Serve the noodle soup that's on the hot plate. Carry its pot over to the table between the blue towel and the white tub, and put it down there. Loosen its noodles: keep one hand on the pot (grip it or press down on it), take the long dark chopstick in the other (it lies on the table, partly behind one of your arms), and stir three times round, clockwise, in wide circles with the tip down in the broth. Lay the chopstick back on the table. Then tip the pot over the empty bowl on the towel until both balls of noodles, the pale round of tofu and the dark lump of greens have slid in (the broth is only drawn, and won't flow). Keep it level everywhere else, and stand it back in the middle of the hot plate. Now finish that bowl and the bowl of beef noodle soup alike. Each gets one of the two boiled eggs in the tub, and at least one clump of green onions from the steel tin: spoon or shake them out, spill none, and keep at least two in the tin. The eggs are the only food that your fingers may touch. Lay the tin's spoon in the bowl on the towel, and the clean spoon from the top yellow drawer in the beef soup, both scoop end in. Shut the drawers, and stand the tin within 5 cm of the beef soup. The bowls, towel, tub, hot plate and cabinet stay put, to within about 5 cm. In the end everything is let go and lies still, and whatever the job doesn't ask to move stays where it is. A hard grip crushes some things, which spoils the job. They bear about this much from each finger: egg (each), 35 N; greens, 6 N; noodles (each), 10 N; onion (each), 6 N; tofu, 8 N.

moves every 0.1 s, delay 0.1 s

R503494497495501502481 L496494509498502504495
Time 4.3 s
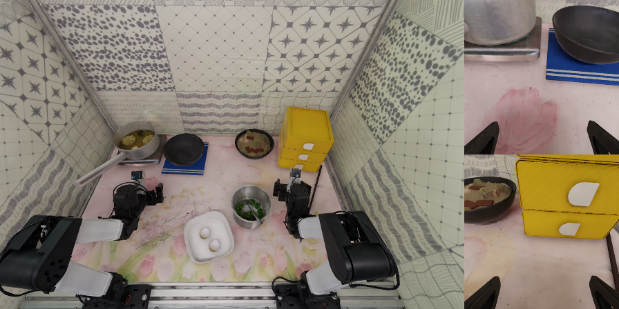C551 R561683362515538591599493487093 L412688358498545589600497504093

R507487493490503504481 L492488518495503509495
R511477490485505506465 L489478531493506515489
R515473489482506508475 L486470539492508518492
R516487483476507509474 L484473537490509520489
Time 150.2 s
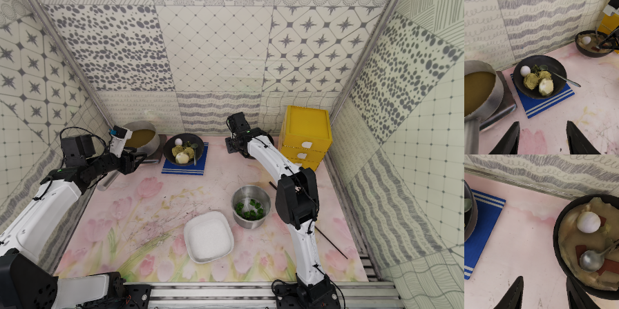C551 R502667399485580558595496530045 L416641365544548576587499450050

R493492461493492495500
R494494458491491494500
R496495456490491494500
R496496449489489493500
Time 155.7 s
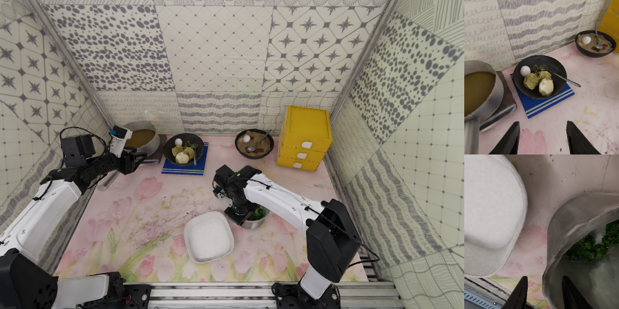C551 R506680318501600496563502577036 L416641365544548576587499450050

R496510506
R496511506
R496508505502500500495
R496506505502500500495
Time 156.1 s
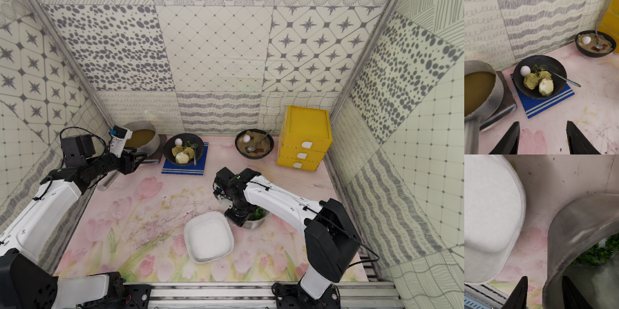C551 R506682318501600497563502577035 L416641365544548576587499450050

R496504505
R497504505
R497504505
R498504504
R498504504501501500468
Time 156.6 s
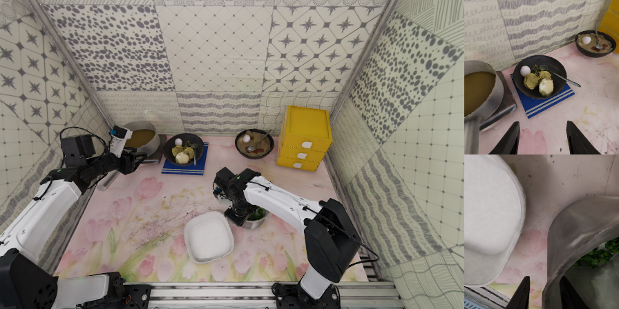C551 R505682319500600498563502577032 L416641365544548576587499450050

R498504503500501500468
R499504501500500499487
R500503500
R500503500
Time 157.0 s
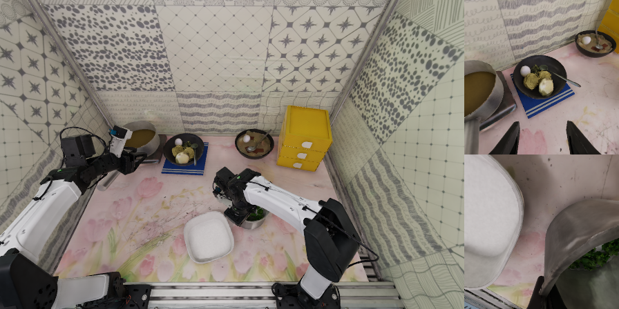C551 R505682320500600499563501577004 L416641365544548576587499450050

R500503500
R500503499
R500503499
R500503500
R500503500
R500503499
R501503499
R501503499
R501503499
R501503499
R501503499
R501503499
R501503499
R501503499
R501487503502500503496
R502472507505500505496
R498453515510499510496
R493435524515498515496
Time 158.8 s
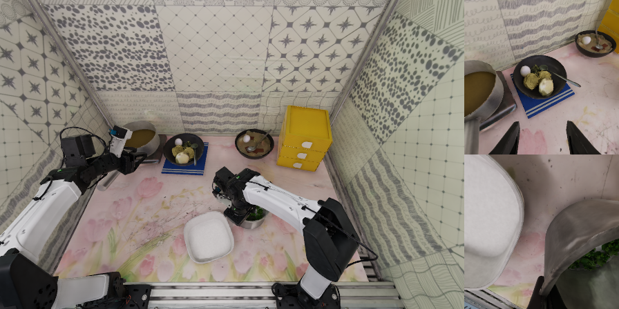C551 R505682320500600498563501578004 L416641365544548576587499450050

R482427541520498520496
R474426552523497522496
R472438551521497520496
R473448547520496518496
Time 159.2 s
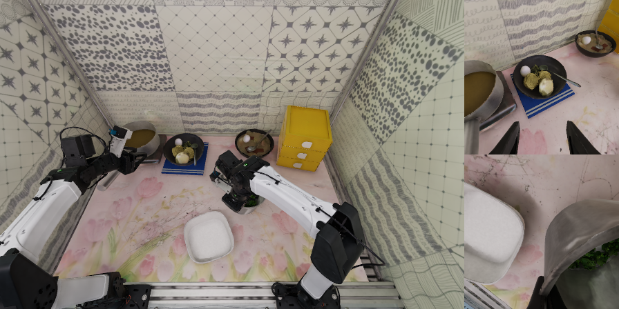C551 R499667330485598511562501578004 L416641365544548576587499450050

R474457544518497516496
R479464536515497513496
R478458539516498514496
R476453542518498516496
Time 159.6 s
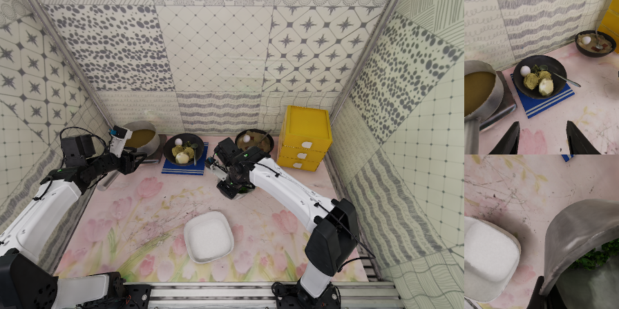C551 R493662339476595519560499580005 L416641365544548576587499450050

R474447547520498517496
R478451540519498515496
R476451540519498516496
R474450541520497517496
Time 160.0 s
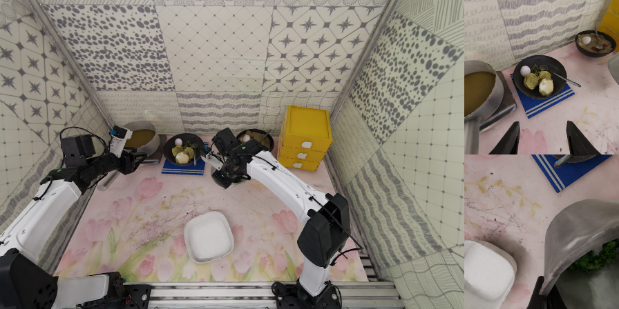C551 R487657348468591526559498581005 L416641365544548576587499450050

R470446547522497518496
R476448541521498516496
R473445541522498517496
R470444541523498518496
